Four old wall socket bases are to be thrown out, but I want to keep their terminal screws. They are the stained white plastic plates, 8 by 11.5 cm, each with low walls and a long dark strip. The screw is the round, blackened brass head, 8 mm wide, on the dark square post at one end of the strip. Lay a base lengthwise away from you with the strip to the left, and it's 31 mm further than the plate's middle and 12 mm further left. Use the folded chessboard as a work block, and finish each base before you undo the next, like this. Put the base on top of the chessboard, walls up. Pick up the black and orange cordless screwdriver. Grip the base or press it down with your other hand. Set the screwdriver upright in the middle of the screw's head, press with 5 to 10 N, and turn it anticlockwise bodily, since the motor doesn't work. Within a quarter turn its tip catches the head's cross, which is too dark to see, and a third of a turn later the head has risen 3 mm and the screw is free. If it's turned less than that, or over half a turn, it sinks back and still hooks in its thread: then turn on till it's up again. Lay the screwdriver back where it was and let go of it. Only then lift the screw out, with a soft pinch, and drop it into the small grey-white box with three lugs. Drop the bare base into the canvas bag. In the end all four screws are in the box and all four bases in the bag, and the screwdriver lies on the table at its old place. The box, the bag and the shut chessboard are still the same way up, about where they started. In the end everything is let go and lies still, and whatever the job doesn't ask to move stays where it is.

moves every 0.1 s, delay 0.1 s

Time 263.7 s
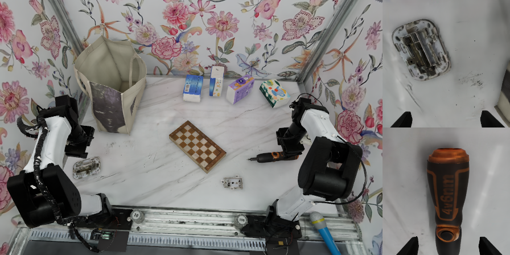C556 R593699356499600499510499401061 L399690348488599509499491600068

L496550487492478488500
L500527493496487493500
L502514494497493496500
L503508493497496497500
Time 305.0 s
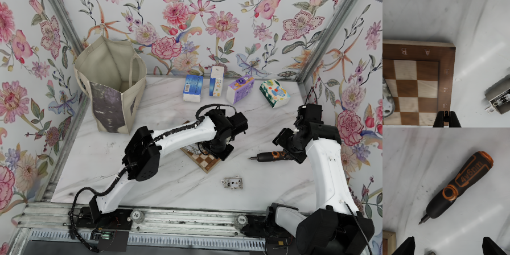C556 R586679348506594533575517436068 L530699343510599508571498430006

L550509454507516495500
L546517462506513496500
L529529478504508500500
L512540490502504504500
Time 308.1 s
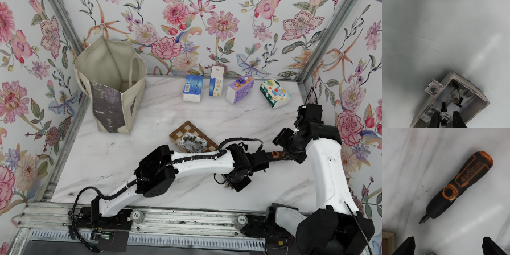C556 R586679348506594533575517436068 L543712327513599511558502419014

L499496498500501500500
L495497497499501502500
L493486496500508502500
L493474495500515502500
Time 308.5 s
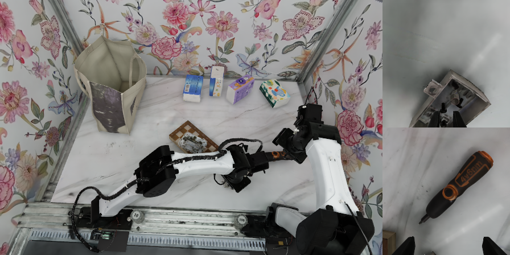C556 R586679348506594533575517436068 L543712327513599511558502418014

L481466509501527503500
L470459523501537504500
L455461540501544505540
L440470553501546507540
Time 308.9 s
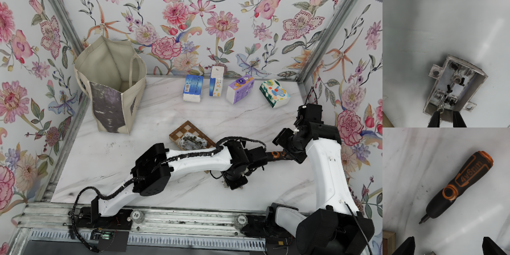C556 R586679348506594533575517436068 L538703331513599509532504405033

L431483556500548510535
L432490551499550511515
L436492547497549510508
L436492544496548509500
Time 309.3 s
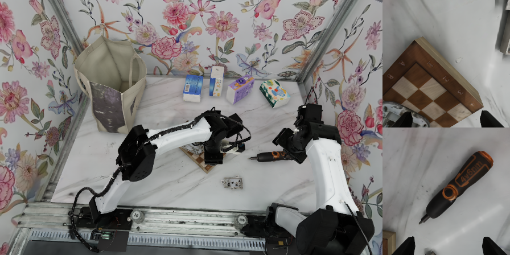C556 R586679348506594533575517436068 L518700353506600507492507401067

L440492542496541506500
L444492540495535505500
L459492529496526502500
L472492520496519501500
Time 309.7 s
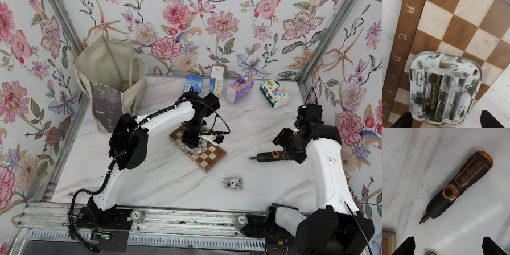C556 R586679348506594533575517436068 L500699370501600503462504408067

L487495507496512500500
L495497499496508500500
L498501495496505500500
L499502494496503501500
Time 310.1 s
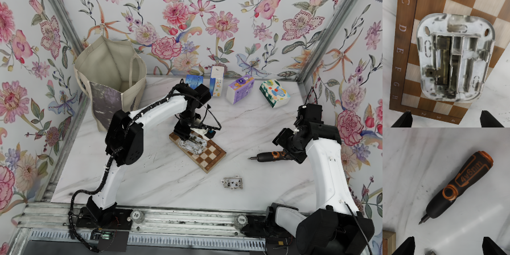C556 R586679348506594533575517436068 L497697373502600504454504411067

L499502494496502500500
L498502495496501500500
L499502495496501500500
L500502496497501500500
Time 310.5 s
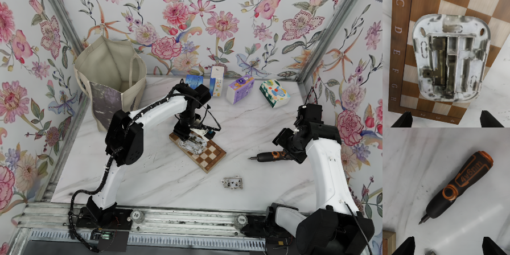C556 R586679348506594533575517436068 L497697372502600502452503412067

L501502498
L501502500
L500502500
L500502500
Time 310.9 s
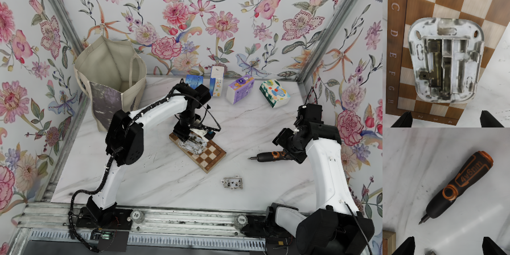C556 R586679348506594533575517436068 L497697372502600500452501413067

hold
hold
L502509502
L504517503501501499500
L503521502
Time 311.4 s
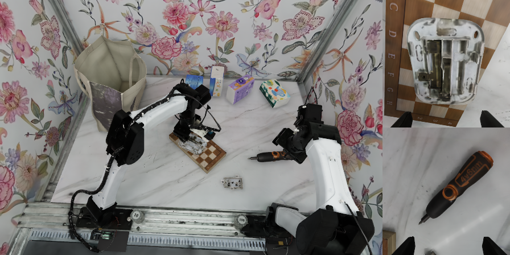C556 R586679348506594533575517436068 L497698372502600500451501413067

L501523501
L502517502
L503512504
L504510504
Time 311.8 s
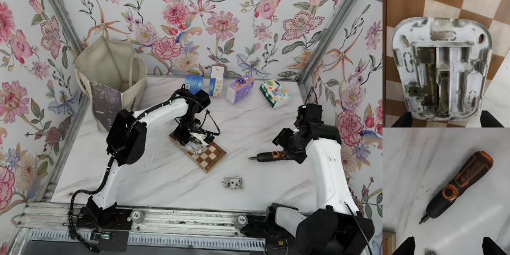C556 R586679348506594533575517436068 L496704371501600499451500413067

L502511503
L501513501
L501513501
L501514500500500500500
